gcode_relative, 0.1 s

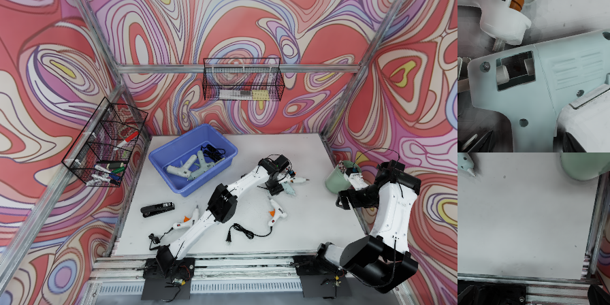R 181 -412 196, 20 2 -98, 8 -100 0, 93. L 346 -178 15, 9 -32 -94, -95 -30 1, 60. Camera -120 65 886, 63 -1 -77, -2 -100 0

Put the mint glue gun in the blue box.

T2 G91 G1 X-0.2 Y-0.3 Z-0.1 A0.0 B0.0 C0.0 S59.4
